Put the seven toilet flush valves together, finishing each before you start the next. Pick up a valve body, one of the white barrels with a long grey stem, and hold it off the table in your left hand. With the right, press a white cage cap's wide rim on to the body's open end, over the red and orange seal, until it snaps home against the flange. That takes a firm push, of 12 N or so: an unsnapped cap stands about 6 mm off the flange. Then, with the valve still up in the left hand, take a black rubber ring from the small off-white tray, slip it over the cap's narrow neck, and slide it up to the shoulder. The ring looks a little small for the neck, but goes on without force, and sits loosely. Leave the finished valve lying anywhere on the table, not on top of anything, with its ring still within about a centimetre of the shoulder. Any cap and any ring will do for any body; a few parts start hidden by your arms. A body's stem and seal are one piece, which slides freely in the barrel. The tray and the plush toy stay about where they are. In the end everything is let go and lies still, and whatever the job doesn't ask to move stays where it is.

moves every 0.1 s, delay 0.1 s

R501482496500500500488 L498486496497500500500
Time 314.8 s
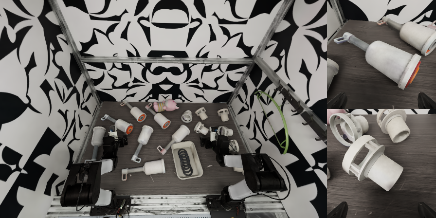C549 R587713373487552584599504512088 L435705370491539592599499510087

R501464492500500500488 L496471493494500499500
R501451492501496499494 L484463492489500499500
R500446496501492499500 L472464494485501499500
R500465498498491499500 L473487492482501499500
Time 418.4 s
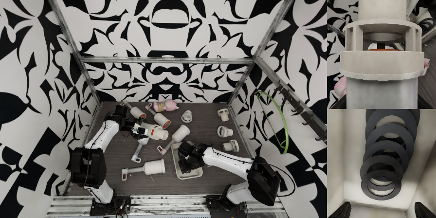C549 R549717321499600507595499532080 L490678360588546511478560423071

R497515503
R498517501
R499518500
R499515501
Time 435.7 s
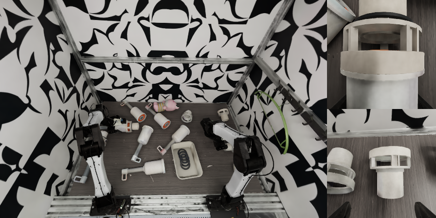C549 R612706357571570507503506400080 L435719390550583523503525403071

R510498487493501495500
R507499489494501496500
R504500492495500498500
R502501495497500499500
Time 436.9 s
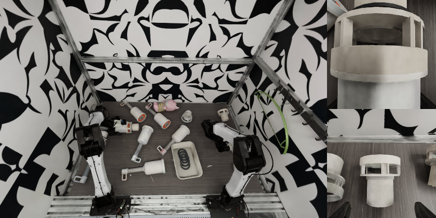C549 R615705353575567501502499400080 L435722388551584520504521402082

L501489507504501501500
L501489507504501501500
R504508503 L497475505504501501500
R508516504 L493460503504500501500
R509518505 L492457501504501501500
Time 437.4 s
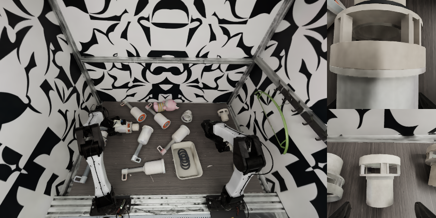C549 R615706353575567501502499400080 L434721388551584520505520402082

R510522507 L493451502505503503500
R510525508 L495444503507505505500
R511527507 L498440506508506506500
R510523507 L509443509509508507500
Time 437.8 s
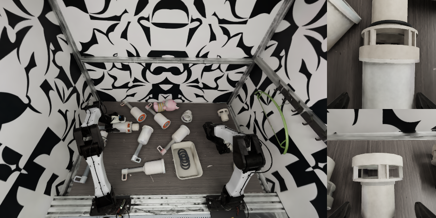C549 R618713353574567499501498400080 L432711390550584521503522403082

R508519509 L520449510509509508500
R506515510 L528455511509510509500
R505511508 L536461511509510509500
R503506506 L536465512509510509500
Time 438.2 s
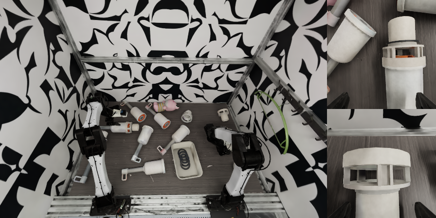C549 R621719353574567500501499400080 L438698395546586524493530405082

R502503505 L535469511509509509500
R502502505 L535472511510508509500
R502502504 L537479509509508509500
R502501503 L538482509509507509500
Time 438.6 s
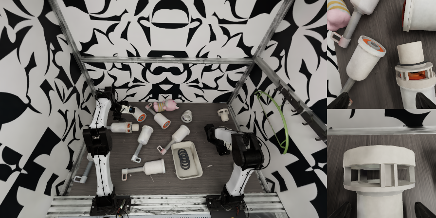C549 R621719354574568501501500400080 L451691398542588525480535409082

R502501502 L539480509511507510500
R501500502 L539480511513506510500
L539480511514506509500
L538482509515506509500
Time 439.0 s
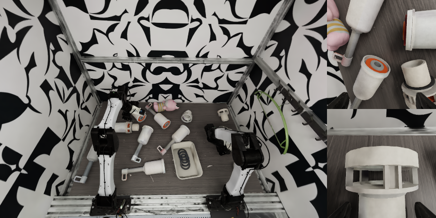C549 R621720354574567501502500400080 L465691399536590524467536413082

L538483508515506508500
L538483507516506508500
L538486509517506508500
L538489508517507508500
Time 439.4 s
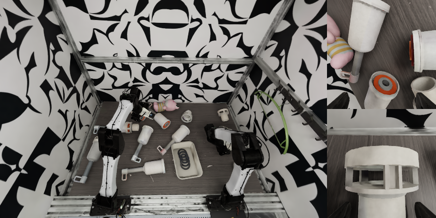C549 R621720354574567501502499400080 L479694398531591526456538419082

L538491508517507507500
L535495510517507506500
L530496511517506506500
L524494512517505505500
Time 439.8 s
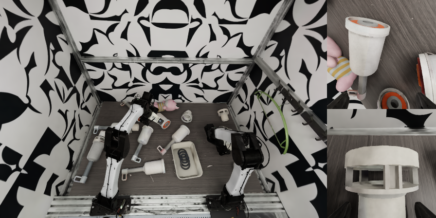C549 R621720354574567501502499400080 L492700396526592529445539426082

L520491513517505504500
L512484514515503502500
L508482516514503501500
L507482516513503500500
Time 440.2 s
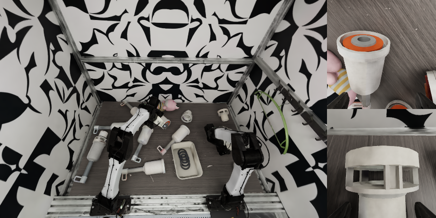C549 R621720354574567501502499400080 L498705396522592533439540432082

L507486514512503500500
L507490511510503500500
L507491510509503501500
L508490510509503501500
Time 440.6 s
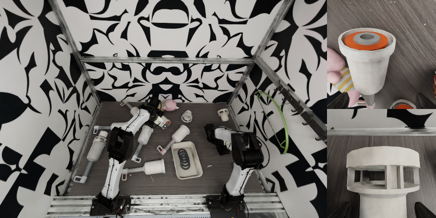C549 R621720355574567501502500400080 L499706398522590537438542434082

L509492510509503501500
L508495510508503501500
L505495509507502500500
L504494508506501500500
